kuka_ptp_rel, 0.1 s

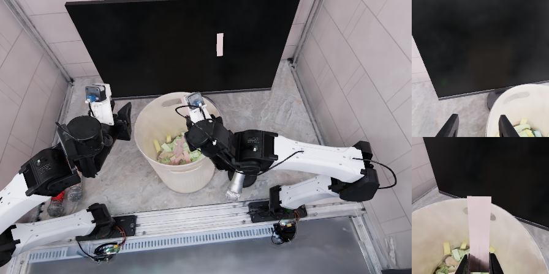R joints 76 66 71 -35 49 23, 200 -33 346, 87 36 -33, 39 -92 2, 17. L joints -59 49 67 -34 -46 -11, 224 150 395, 96 -22 -19, -23 -97 -2, 40. Camera -181 -44 881, 51 -3 -86, -10 -99 -2

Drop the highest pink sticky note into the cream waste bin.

R: GRIP(5.6)
L: GRIP(40.5)
